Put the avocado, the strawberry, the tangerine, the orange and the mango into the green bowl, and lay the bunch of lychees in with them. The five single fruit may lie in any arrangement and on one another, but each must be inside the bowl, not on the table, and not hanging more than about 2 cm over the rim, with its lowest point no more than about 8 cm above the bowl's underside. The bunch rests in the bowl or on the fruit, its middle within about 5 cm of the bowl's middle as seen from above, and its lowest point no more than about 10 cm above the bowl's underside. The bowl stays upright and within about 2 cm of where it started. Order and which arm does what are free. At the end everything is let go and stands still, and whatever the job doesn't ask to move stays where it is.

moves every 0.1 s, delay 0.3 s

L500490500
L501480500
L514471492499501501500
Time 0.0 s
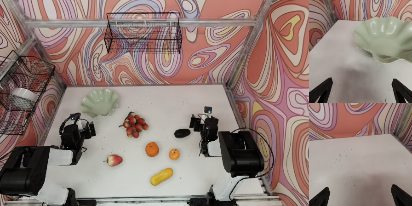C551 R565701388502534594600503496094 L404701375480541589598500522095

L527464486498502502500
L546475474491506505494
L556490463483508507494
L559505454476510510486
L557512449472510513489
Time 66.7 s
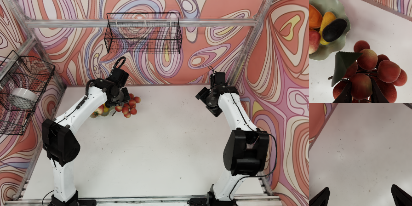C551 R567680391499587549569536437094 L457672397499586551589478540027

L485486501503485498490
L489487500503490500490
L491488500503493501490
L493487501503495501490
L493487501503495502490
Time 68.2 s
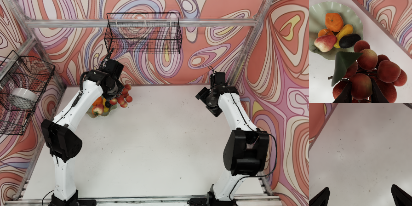C551 R567680391499587549569536437094 L450666400488584553573471562027

L500498499
L501498499
L501498499
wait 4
L496499501500499499490
L491499503
L479500507500497497490
L468501512500495496490
L456503517501494495490
L452504519501494494490
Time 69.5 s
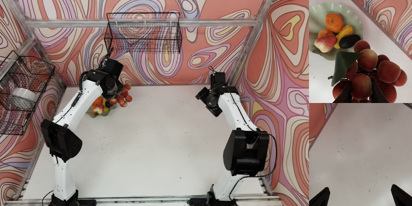C551 R567680391499587549569536437094 L448666400488584553573471562027

L452505521501494494490
L454504522501495493490
L456507524501496493490
L457511527501496493490
L464522526500497494490
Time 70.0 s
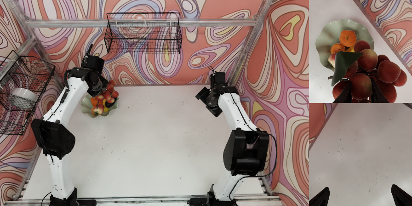C551 R567680391499587549569536437094 L427666406485584551562468571027

L471532524498499495490
L488544518498501495490
L499553514498502496490
L505557510498503497490
L506546509501503497490
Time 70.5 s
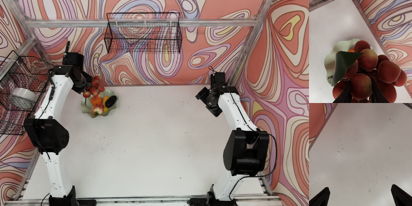C551 R567680391499587549569536437094 L407668412484584552552462576027

L505525513505503497490
L505513513507503498490
L505503509505502498490
L505501505503502498490
L504498504503502498490
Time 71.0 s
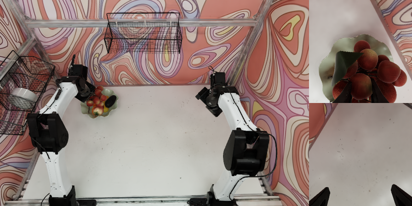C551 R567680391499587549569536437094 L408687413485586549552465578027

L504499503502502498490
L505499503502502498490
L505499502502502498490
L504499502
L503499501
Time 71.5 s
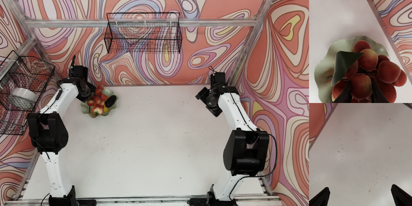C551 R567680391499587549569536437094 L408687414485585550552464577027

L502498501501501500524
L501498500500501500524
L498488498500501500521
L497479496
L494458491
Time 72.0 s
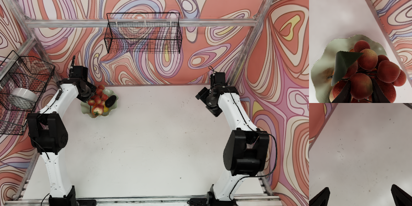C551 R567680391499587549569536437094 L409687414487585552553462576039

L490439487499501500500
L493445469497504500500
L498464450494507501500
L510490425490512501500
L518505415489515500500
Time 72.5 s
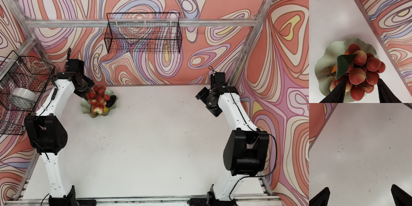C551 R567680391499587549569536437094 L408669414489582557554457572050

L521514421490516500500
L521513434494516500500
L518515457495513500500
L514517473496510500500
L508515491497506500500
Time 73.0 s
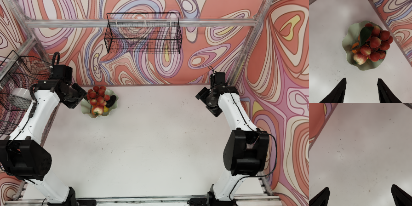C551 R567680391499587549569536437094 L412664382497586551565463566050

L506514497497504500500
L504510501498502500500
L503508502
L503507501
L503507501497501500500
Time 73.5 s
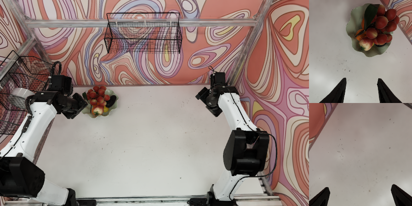C551 R567680391499587549569536437094 L415667375501587550570463562050

L502507500497501500500
L501507501
L501507501
L500507500
L500505500
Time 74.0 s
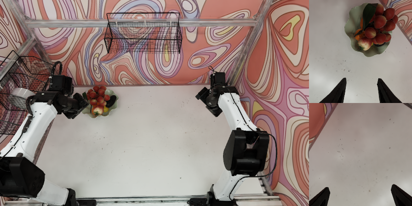C551 R567680391499587549569536437094 L416667375502586551570463561050

L500502499
hold
hold
hold
hold
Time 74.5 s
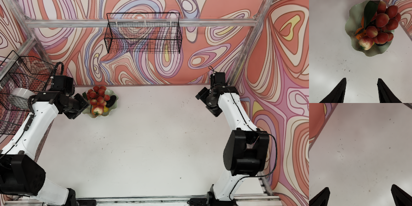C551 R567680391499587549569536437094 L416669375502587549570464561050

hold
L500498501
L500498501
L500498502
L500498502
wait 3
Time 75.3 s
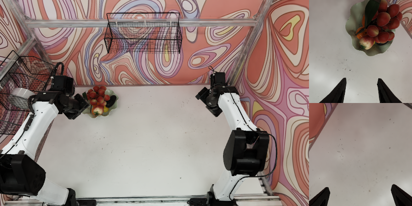C551 R567680391499587549569536437094 L416669375502588548570465562050

hold
hold
hold
hold
hold
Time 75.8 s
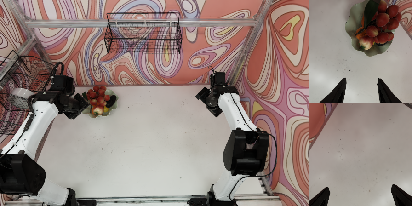C551 R567680391499587549569536437094 L416669375502588548570465562050

done
